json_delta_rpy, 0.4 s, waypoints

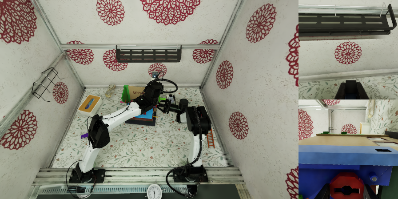R 426 -129 154, 28 96 2, 0 2 -100, 42. L 479 -109 333, 99 -13 -10, -12 -99 2, 13. Camera -130 -64 879, 64 0 -77, -1 -100 0

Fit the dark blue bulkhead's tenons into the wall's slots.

{"right": {"grip": 0.00}, "left": {"position": {"x": 1.8, "y": 9.3, "z": 6.0}, "rotation": {"roll": -8.0, "pitch": 0.9, "yaw": -0.5}, "grip": 0.00}}
